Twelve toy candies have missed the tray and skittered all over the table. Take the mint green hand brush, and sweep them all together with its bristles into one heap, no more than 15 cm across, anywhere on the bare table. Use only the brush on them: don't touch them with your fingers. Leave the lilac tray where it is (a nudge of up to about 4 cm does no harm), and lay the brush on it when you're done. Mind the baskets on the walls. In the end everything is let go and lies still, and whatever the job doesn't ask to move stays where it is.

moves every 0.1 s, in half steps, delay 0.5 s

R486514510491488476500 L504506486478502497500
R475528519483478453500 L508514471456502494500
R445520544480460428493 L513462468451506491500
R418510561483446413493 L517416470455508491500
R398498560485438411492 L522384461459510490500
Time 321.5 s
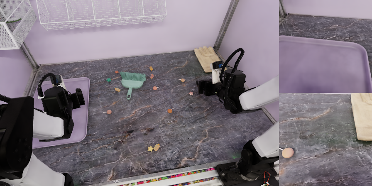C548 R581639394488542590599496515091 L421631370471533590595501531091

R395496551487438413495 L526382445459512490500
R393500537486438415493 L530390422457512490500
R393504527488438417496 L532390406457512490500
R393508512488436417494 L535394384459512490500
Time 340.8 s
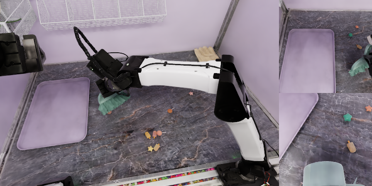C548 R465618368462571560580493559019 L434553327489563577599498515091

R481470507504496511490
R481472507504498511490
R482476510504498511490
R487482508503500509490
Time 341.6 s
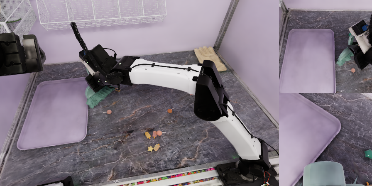C548 R452618376447563557569493572019 L434553327489563577599498515091

hold
hold
R500504498
R500504498
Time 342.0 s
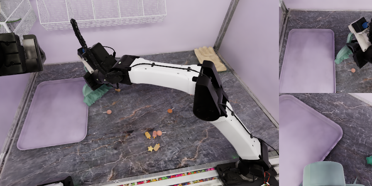C548 R450616377445561557569495572019 L434553327489563577599498515091

R500504498
R500504498
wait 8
R504488476499490506490
R505476452498480514490
R512484461500486512490
R510456485506496515490
R494434501513500522490
R492444501513500522490
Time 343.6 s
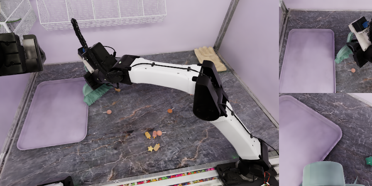C548 R450617377445560557569495572019 L434553327489563577599498515091

R496462499510500516490
R498472498508500513490
R507482493505500507490
R514492488502500500490
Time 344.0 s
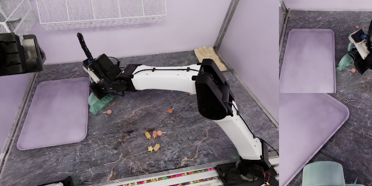C548 R453627373445565552566497575019 L434553327489563577599498515091

R525492481
R536490475498500498490
R549492467
R557492460
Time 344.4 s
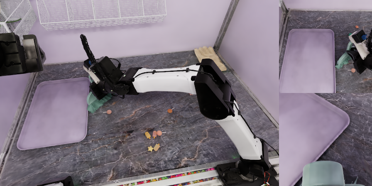C548 R452627374441560554566498575019 L434553327489563577599498515091

R563494455
R568494449
R577494447
R579492443
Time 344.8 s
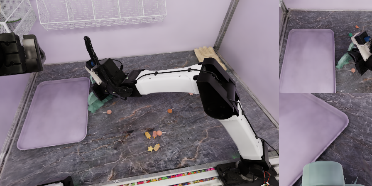C548 R454627373440558555566498575019 L434553327489563577599498515091

R590494439499500496490
R597494435499498496490
R603496430
R605498431499496496490
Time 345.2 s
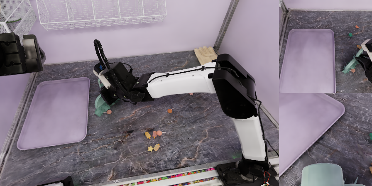C548 R463628367440559554566498575019 L434553327489563577599498515091

R610504429497496493490 L514488528510512499495
R615510430496496489490 L528478557519524497495
R621518431494498485490 L556478601529544494492
R628524430494500483490 L577482635534560491494
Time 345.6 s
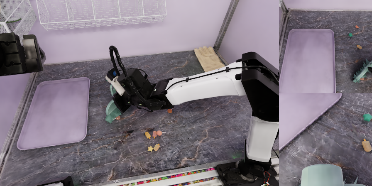C548 R477628358440559553565498576019 L434553327489563577599498515091

R619524437494502483490 L595498652534572489492
R607522445496504485490 L604504655538578489495
R575516461498502490490 L615514638542584488492
R548508475499500494490 L623516623546588487494
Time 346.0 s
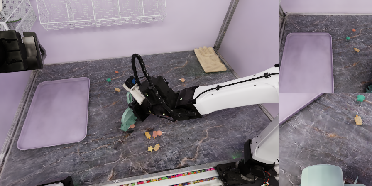C548 R494628348440561552564498577019 L435552330493559580599497511086

R514488488498496490490 L630516594555592486492
R490470497498492486490 L636522577559596486495
R470444500499472492490 L635540542559598486492
R456424499502452502490 L633548516561598485494
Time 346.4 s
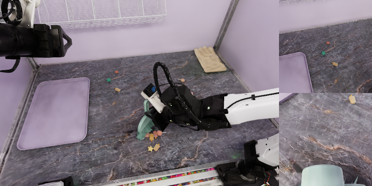C548 R509628339440562551563497578019 L446559353522552583598490481076

R461418502513420518490 L625558478561596485492
R465418505522396530490 L618560451563596483495
R490446502514390528490 L611562419559592482492
R505464497504390525490 L604566398555590482495
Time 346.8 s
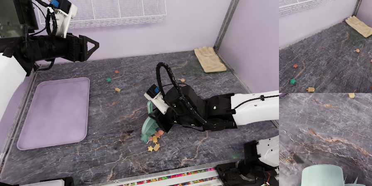C548 R510626338442565549562496579019 L463570368558536573581488442066

R508468527504422517490 L590574408529566484492
R508472556504452511490 L579580431501542490495
R503474533505470509490 L551550459495522495500
R500476502503478507490 L527518480499512496500
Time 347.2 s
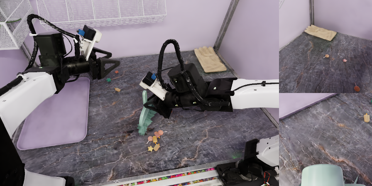C548 R506618344426560530537499593019 L480587367587517546548495412056

R500480476499482506490 L509500491503506496500
R498480473499484506490 L505502495
R497480479499488504490 L505508493496506499500
R499480482499490504490 L505510493494506499500
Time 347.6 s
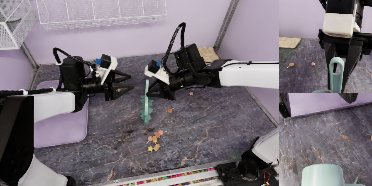C548 R508616356417556509510500599019 L494602355598508519519500402048

R500482486499492504490 L505510493494504499500
R499486490 L503508494496504499500
R501490492 L503504496
R500490498
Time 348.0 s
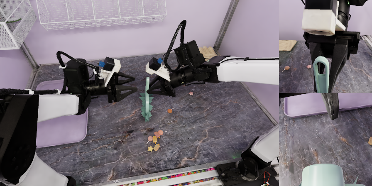C548 R508616357416555505505499600019 L496602354598506517517503402048

R500490500
R500490500
R500492502
hold
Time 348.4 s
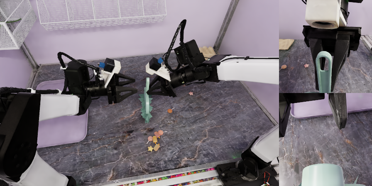C548 R508615355416554501501500600019 L496603354599506516516500401048

hold
hold
hold
L525500512498500502495
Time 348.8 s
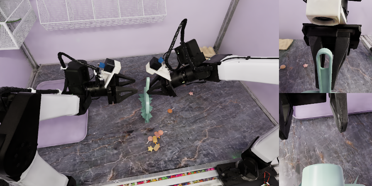C548 R508614355415553501501500600019 L496603354599506515515500401048

L551502524497500504495
L571502527497502504492
L573502529495502503495
L543498521498502502500
L518492513502502500500
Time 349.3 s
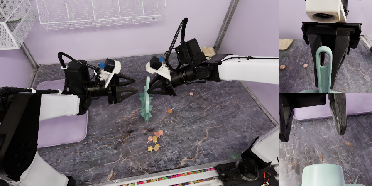C548 R508613355415553501501499600019 L496603353599506515515500401047

L501490510502498500461
L499490508502498500461
R499502504 L499490508502498500472
R499502506 L498492512502496500472
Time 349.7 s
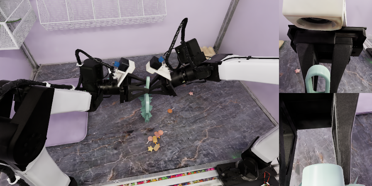C548 R508613355415553501501499600019 L508605354599508508508498400039

R499502506 L496492512502496500472
R499502506 L496490512
R499502506 L498492512
R499502506 L499492510
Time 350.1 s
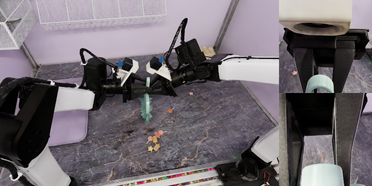C548 R508613354415553500500500600019 L509605354600508506506498400029

R501502504 L499492508
R501502504 L499492508
R501502504 L501492508
L501492506
L499492506
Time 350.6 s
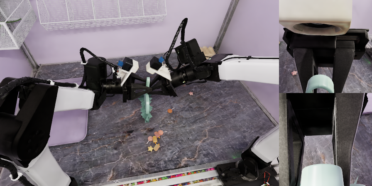C548 R508613354415553500500500600019 L509605354600508506506498400028

L499494506502496500514
L499494506502496500511
L499494506502496500509
R501504494 L499502492
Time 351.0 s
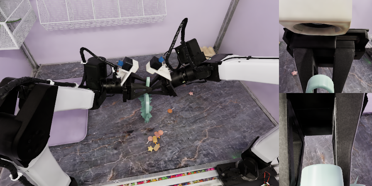C548 R508613355415553500500500600019 L509605355600508505506498400028

R501504490 L500510486
R501504490 L500510484498506500500
R501504490 L497508481494506501500
R501504490 L495508477490508502500
R501504490 L495502481494506501500
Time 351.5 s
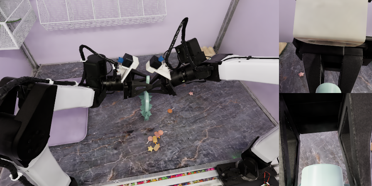C548 R508613356415553504502497600019 L509603358599508510510500401039

R501504490 L496496487502504498500
R501504492 L495496491502502498461
R501504494 L497500493502502498461
L498500490500504500482
L497500491500504500482
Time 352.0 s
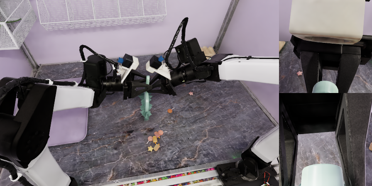C548 R508613356415553503502497600019 L509603357599508509509498400038

L497502491500504500482
L497500491
L497500491
L497502491
